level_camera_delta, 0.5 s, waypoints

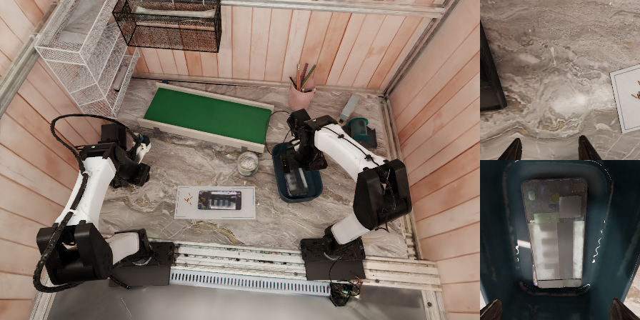R 206 845 404, 1 100 -1, 99 0 14, 92. L -324 823 369, 4 98 20, 95 2 -31, 48. Camera 942, 0 89 46, 100 0 0

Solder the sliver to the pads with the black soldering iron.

R500500500500500500501 L387478541514480494501
